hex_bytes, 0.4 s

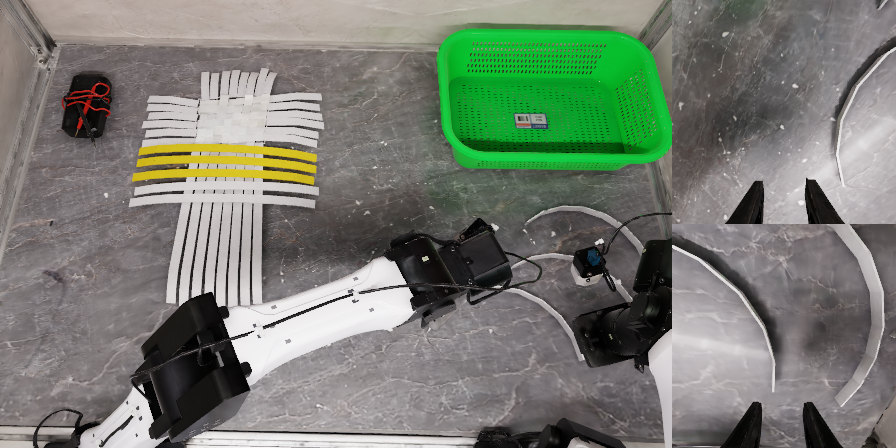R 380 786 170, 10 98 15, 96 -13 24, 28. L 132 777 246, 12 93 35, 70 17 -69, 28. Camera 859, 1 92 40, 100 -1 0

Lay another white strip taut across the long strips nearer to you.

7FA83B8FF85B7AF8A6AD97EF9D097F6CE772666AE5
